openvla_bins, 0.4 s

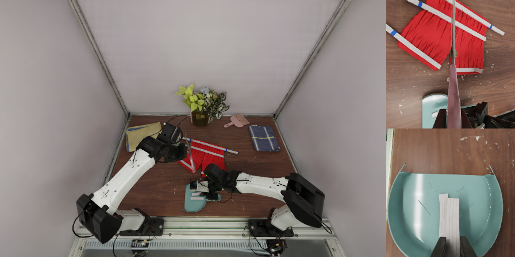R 43 337 809, -54 55 64, -1 -76 65, 12. L -47 127 746, 39 28 88, 91 -26 -32, 9. Camera 895, 0 -63 -78

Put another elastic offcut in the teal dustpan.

129 134 136 128 128 129 19 128 128 127 128 129 128 0
